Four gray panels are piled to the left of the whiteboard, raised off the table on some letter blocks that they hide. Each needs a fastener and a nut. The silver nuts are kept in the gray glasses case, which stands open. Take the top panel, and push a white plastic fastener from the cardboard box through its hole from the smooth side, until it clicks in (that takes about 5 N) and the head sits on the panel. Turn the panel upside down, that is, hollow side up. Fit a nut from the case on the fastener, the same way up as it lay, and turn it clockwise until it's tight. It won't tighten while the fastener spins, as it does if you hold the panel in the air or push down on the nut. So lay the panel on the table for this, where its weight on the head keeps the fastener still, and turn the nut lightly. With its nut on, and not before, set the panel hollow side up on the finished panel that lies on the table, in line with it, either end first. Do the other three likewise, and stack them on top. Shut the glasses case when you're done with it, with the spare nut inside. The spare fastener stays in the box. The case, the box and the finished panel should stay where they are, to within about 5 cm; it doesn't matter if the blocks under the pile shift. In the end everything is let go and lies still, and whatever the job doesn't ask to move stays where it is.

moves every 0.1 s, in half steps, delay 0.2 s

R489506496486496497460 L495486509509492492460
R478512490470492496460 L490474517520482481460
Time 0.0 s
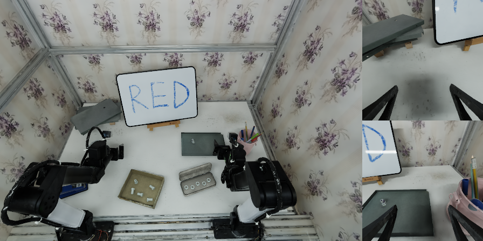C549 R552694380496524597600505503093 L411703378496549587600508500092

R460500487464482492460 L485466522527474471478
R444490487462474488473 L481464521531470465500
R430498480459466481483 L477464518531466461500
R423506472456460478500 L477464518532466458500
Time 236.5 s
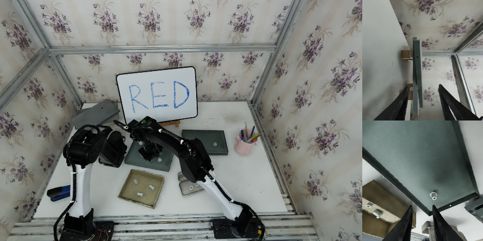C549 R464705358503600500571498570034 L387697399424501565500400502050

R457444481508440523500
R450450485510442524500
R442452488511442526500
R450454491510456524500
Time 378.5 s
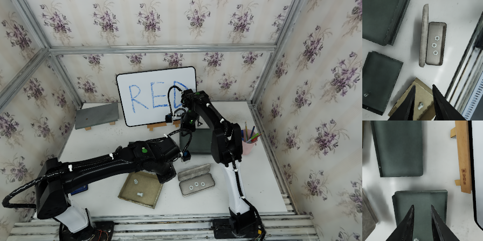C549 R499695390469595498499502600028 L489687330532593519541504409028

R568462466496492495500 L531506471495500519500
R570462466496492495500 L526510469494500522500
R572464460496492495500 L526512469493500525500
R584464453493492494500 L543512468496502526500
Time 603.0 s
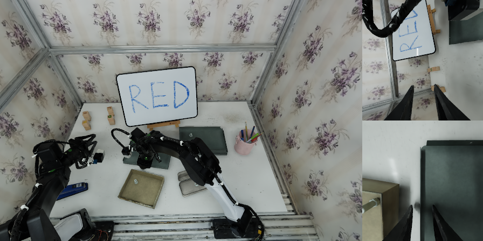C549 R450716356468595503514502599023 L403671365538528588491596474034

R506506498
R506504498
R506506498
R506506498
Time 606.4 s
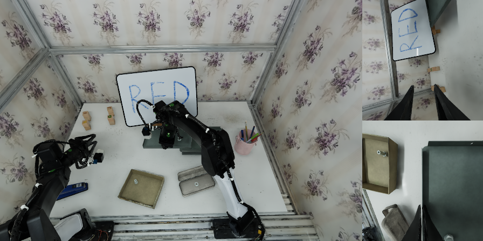C549 R479692367476597492508510599002 L403671365538528588491596474034

R570428501513486516499
R548426499515488515499
R552426504518488516499
R555430502518488516499
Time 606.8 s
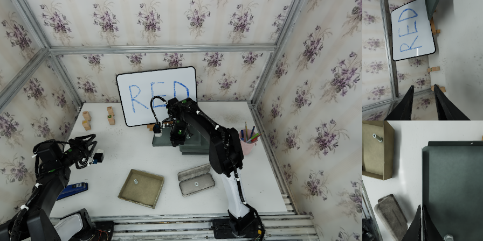C549 R490691369475596490506511599002 L403671365538528588491596474034

R567434499518486516499
R548434501517490514499
R550438505520490515499
R553442501520488515499
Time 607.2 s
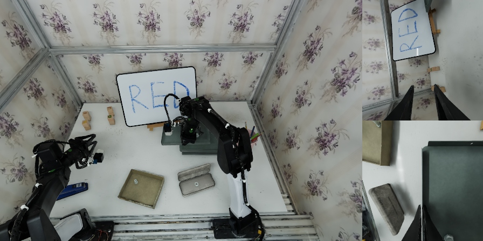C549 R502690371474596490503511599002 L403671365538528588491596474034

R566448496519486514499
R548442499519490514499
R540448502521490513499
R533454501523490512499
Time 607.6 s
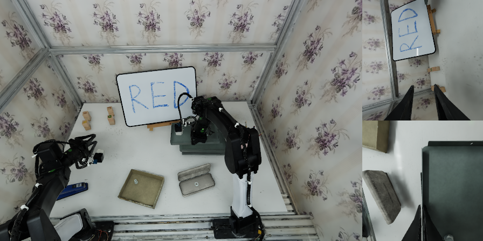C549 R513691372472596491501510599002 L403671365538528588491596474034

R529458496521490513499
R527456497521492513499
R517450504521494513499
R502454499520494511499
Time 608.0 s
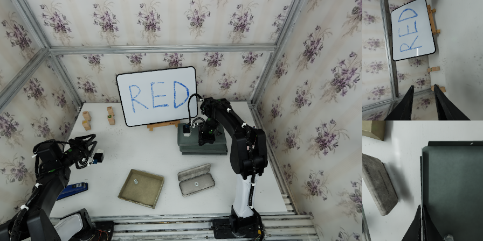C549 R521693372471595492499508600002 L403671365538528588491596474034

R491456495517494510499
R490460491515494509499
R490460491513496510499
R491460493515496509499
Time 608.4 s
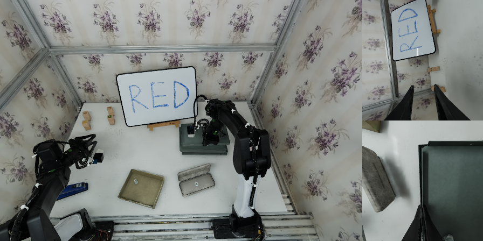C549 R525695372471595493498507600002 L403671365538528588491596474034

R492464491513496510499
R492466491510496509499
R490462491510498509499
R490460491509498507499
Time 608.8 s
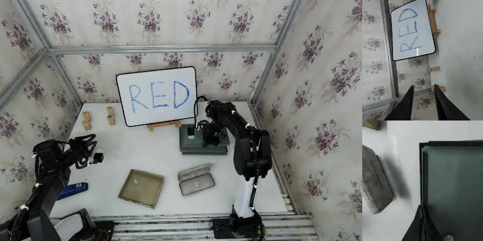C549 R525696372470595494497505600002 L403671365538528588491596474034

R490460491509498507499
R492458492509498505499
R492458491509498505499
R490458491509498505499
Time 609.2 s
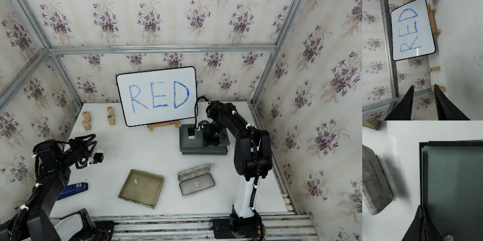C549 R526696372469595495497505600002 L403671365538528588491596474034

R492460492509498505499
R491464495507498506499
R492476497504498505499
R493490499
R494498502
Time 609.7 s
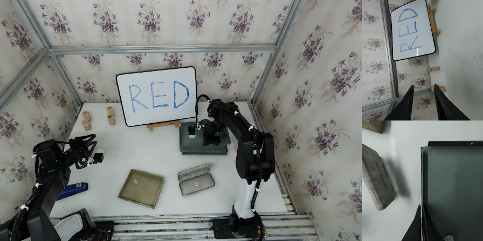C549 R525692371468595498497501600002 L403671365538528588491596474034

R495498504
R496498506
R499498507
R499498507
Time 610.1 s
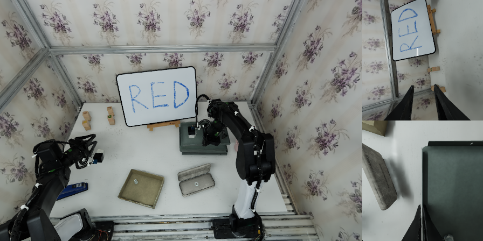C549 R525691370467594497496502600002 L403671365538528588491596474034

R501500506
R500500504
hold
hold
R501512502
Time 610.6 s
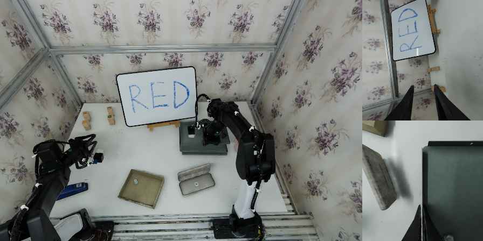C549 R524691371467594498496501600002 L403671365538528588491596474034

R501522502
R502532499
R502540499
R502540495
R503538497
R502536499
R503538497
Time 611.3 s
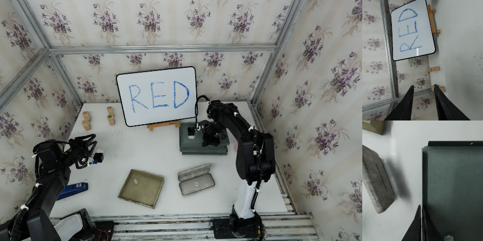C549 R524693371467594498496500600002 L403671365538528588491596474034

R503540497
R502542495
R503536497
R503532497
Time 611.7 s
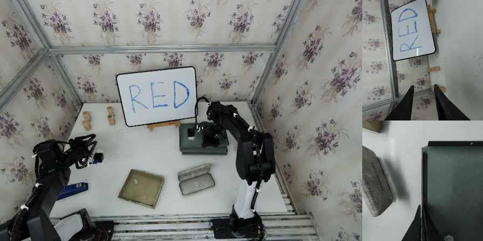C549 R524695371467594499496500600002 L403671365538528588491596474034

R503528497
R504528494
R503528492
R504524494
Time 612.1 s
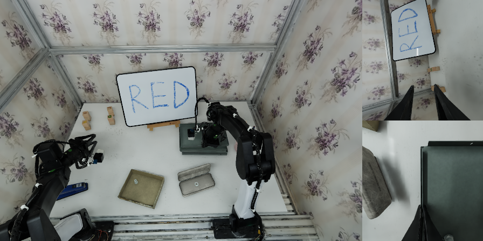C549 R524696371467594500496499600002 L403671365538528588491596474034

R503514497
R503510497
R503510497
R503510497
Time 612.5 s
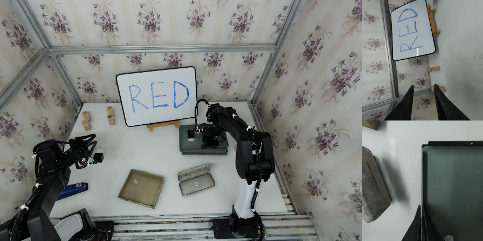C549 R524698371466594498496500600002 L403671365538528588491596474034

R503510497
R503508497
R503508497
R505508496
R505508496
R502502499498502496527
R501496502498502496527
R501482493495502498518
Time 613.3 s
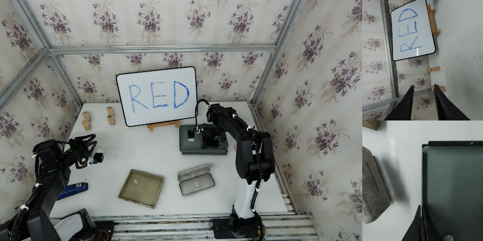C549 R524699371466594499496500600006 L403671365538528588491596474034

R504464489495502498500
R506442489494502496500
R506420484493504494500
R498416486496516491512
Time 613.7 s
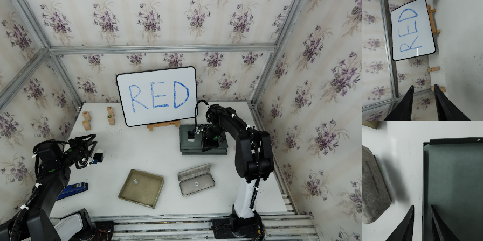C549 R524699371467594496496502600028 L403671365538528588491596474034

R491420484497528488512
R486436471494540485507
R485442465494548485500
R486442462496554485500
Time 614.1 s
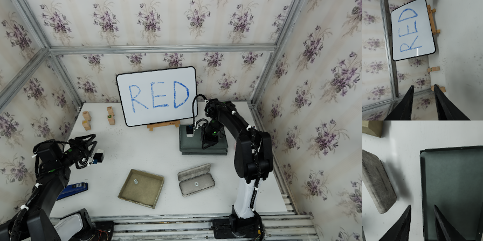C549 R523692371469595497500503600039 L403671365538528588491596474034

R488444462496558486500
R489452459496560486500
R491462458496560486500
R493470459496562486500
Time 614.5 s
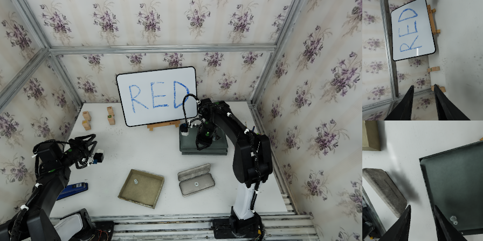C549 R519689368476597498521507598040 L403671365538528588491596474034

R492474462496562486500
R493476468499562487500
R492478471502562488500
R493482473502562488500
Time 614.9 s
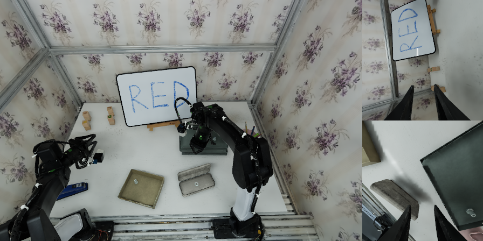C549 R515689362485599499549508587040 L403671365538528588491596474034

R494484476502562488500
R495484478504562489500
R497486477504560489500
R496490480504560489500
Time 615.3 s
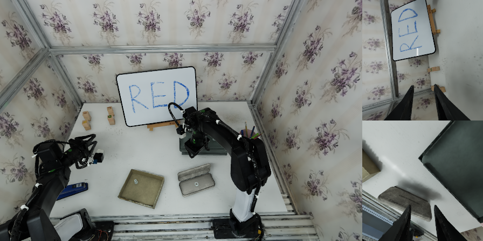C549 R512691358491600498568507573040 L403671365538528588491596474034

R494490485507560491500
R490506491509554496500
R490520498508544499500
R492520501509534501500
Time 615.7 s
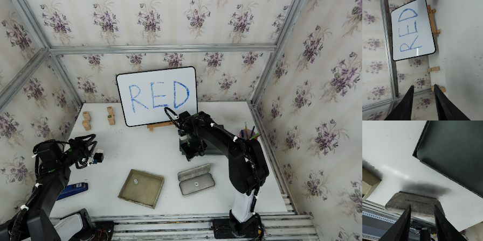C549 R510694353498600498587503550040 L403671365538528588491596474034

R496512506509524501500
R499510503509514501500
R504508500506510499500
R506504498504506498500
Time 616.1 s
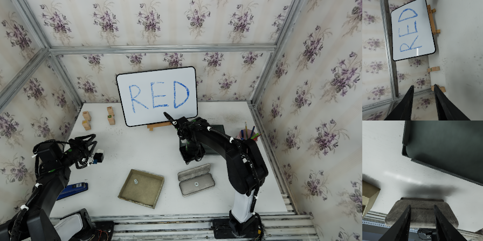C549 R509699352499600498593502537040 L403671365538528588491596474034

R504498500506504498500
R504498500
R506500498503502497500
R506500498
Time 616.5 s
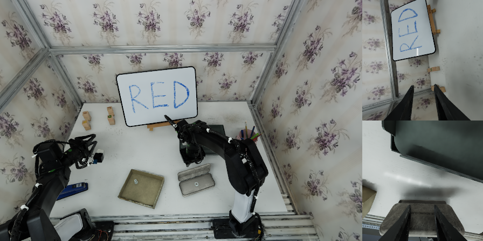C549 R510703351499600498594501534040 L403671365538528588491596474034

R504494500
R504490500
R503486503
R503486503
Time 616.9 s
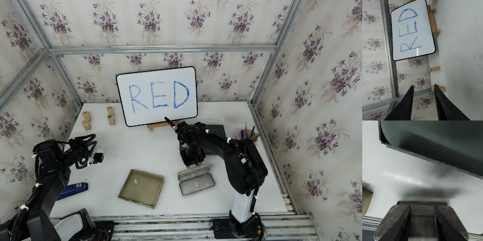C549 R510705350500600497594501534040 L403671365538528588491596474034

R503486503
R503486503
R503486501
R501486502
R499486503
R499488503
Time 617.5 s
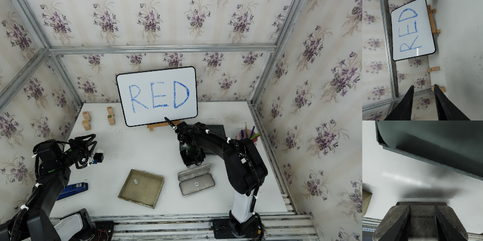C549 R510705350501600498594500534040 L403671365538528588491596474034

R499488503
R499488503
R498492501
R498496501
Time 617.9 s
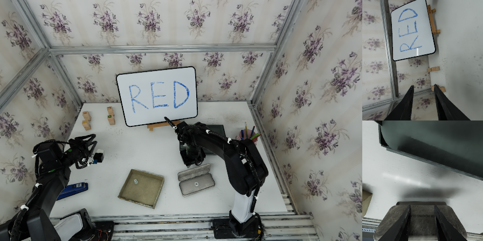C549 R510704351501600499594499534040 L403671365538528588491596474034

hold
hold
R504496485
R510494467
R516490452
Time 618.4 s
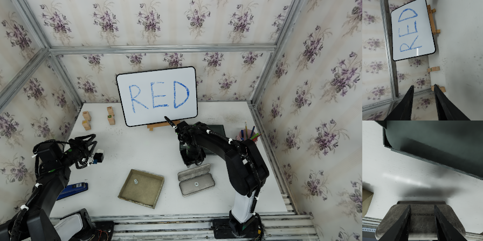C549 R510704351501600500594500534040 L403671365538528588491596474034

R521494443
R523502442
R525508441494502496500
R527516441492502497500
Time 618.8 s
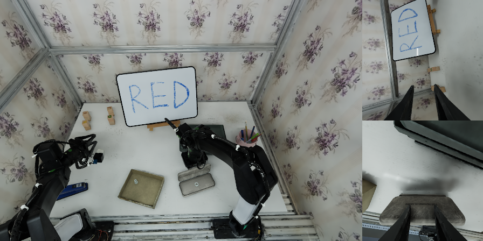C549 R511700345499600503594500534040 L403671365538528588491596474034

R525522448492502497500
R520524456494502496500
R513520470494502496500
R508520477
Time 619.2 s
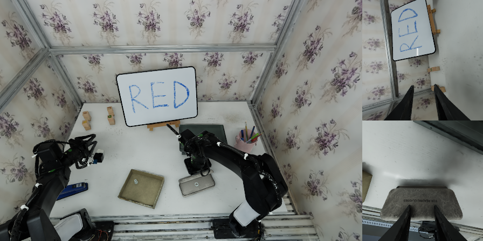C549 R515700338499600502594500534040 L403671365538528588491596474034

R508522479
R509524476
R510524478
R507522482
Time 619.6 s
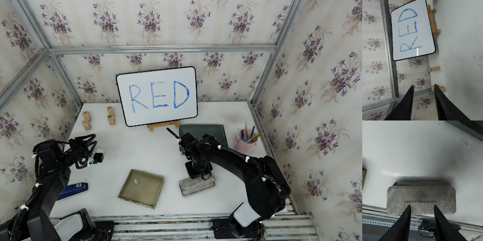C549 R516701335500600501594499534040 L403671365538528588491596474034

R506522484
R504518489
R501516493
R500514496
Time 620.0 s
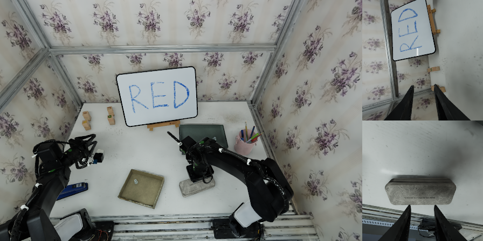C549 R517703331501600500594499534040 L403671365538528588491596474034

R502514495
R502514495
R504514494
R503510497
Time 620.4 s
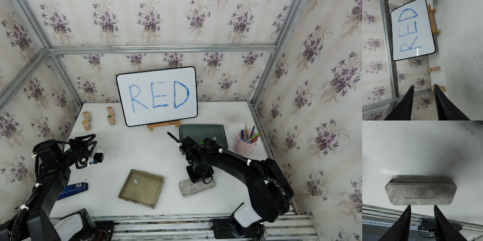C549 R517703331501600500594499533040 L403671365538528588491596474034

R499506498
hold
hold
hold
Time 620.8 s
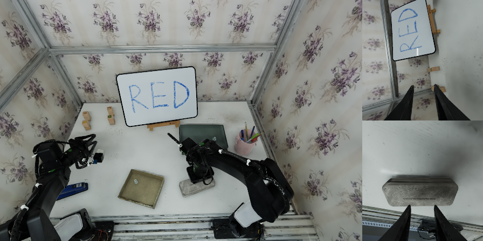C549 R517704331501600500594499533040 L403671365538528588491596474034

hold
R512462486495500498500
R521420473493500494500
R520382476504500505500
R518364481518500516500
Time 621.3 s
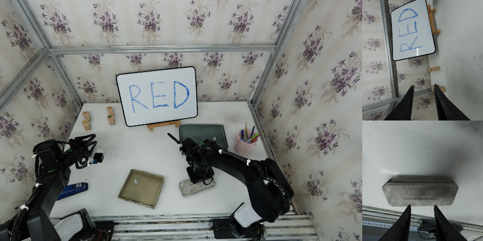C549 R518703330502600499594499533040 L403671365538528588491596474034

R518406481514500513500
R516452482
R511488489
R505498496494498496500
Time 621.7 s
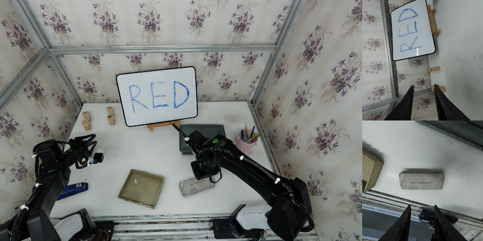C549 R519685328493599508594503533040 L403671365538528588491596474034

hold
hold
R496494502
R497492503
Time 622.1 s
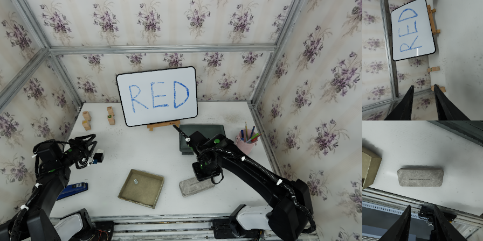C549 R520685327495600506594502533040 L403671365538528588491596474034

R497494503
hold
hold
hold
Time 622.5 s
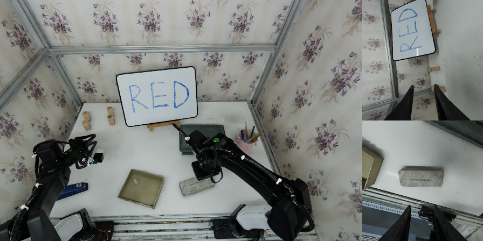C549 R520684328495600506594503534040 L403671365538528588491596474034

hold
hold
hold
hold
